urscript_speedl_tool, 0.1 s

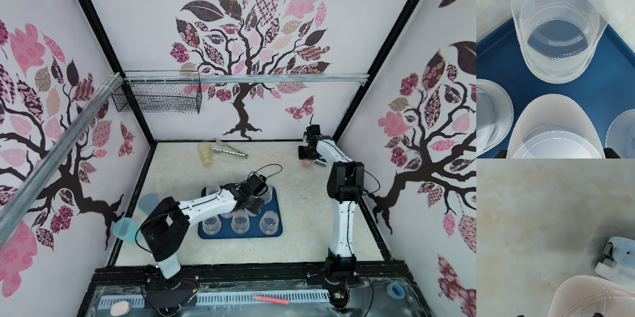R 375 811 705, 6 90 44, 100 -4 -5, 39. L 74 777 409, 31 86 41, 80 0 -61, 57. Camera 878, 1 76 65, 100 -1 0

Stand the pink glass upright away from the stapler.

speedl(in_tool([0.000, 0.000, 0.000, 0.00, 0.00, 0.00]), a=5) # right
rq_move(162) # right
speedl(in_tool([0.000, 0.000, 0.000, 0.00, 0.00, 0.00]), a=5) # left
rq_move(208) # left
